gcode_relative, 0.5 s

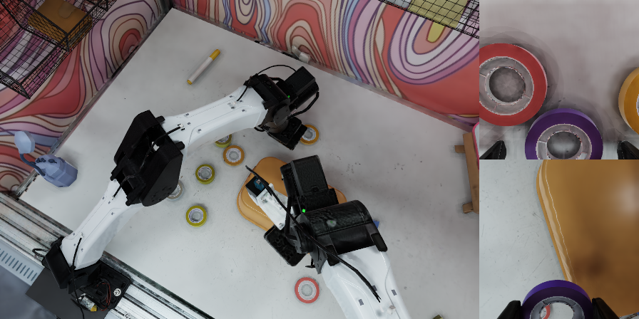R 264 -42 133, 7 17 -98, 95 -30 2, 52. L 511 82 14, 29 -4 -96, -15 -99 0, 81. Camera 142 -12 742, 32 18 -93, 47 -88 -1

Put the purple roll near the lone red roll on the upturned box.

T1 G91 G1 X73.8 Y-17.8 Z3.1 A1.6 B-1.9 C-1.4 S42.0
T2 G91 G1 X-0.1 Y-0.1 Z0.3 A0.0 B0.0 C0.0 S82.3
